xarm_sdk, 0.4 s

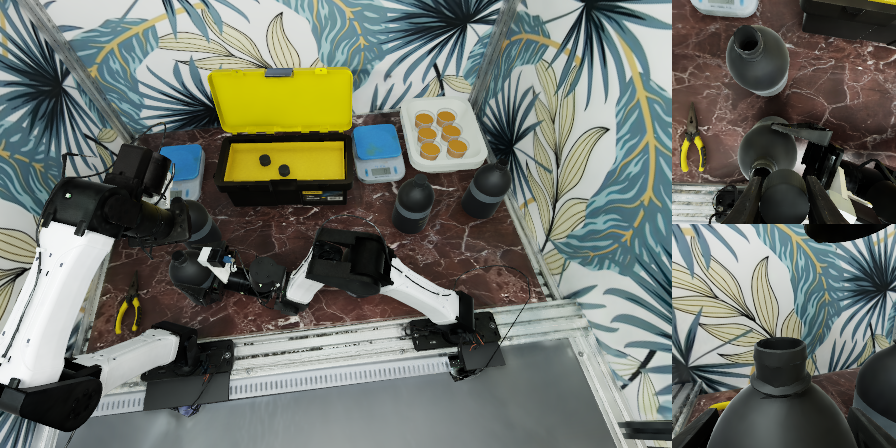R 173 277 137, 29 94 20, 96 -29 0, 87. L 192 258 255, 37 0 -93, 6 -100 2, 29. Camera -181 -28 852, 51 -4 -86, -10 -99 -2
right.set_servo_cartesian([172.8, 277.1, 137.0, -0.7, -78.4, -106.4])
right.set_gripper_position(820)
left.set_servo_cartesian([191.7, 258.0, 255.2, 178.8, -21.5, 3.8])
left.set_gripper_position(275)

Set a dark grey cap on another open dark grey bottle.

right.set_servo_cartesian([172.8, 277.2, 137.0, -0.6, -78.4, -106.6])
right.set_gripper_position(771)
left.set_servo_cartesian([164.7, 270.8, 242.3, 180.1, -20.8, 6.3])
left.set_gripper_position(227)
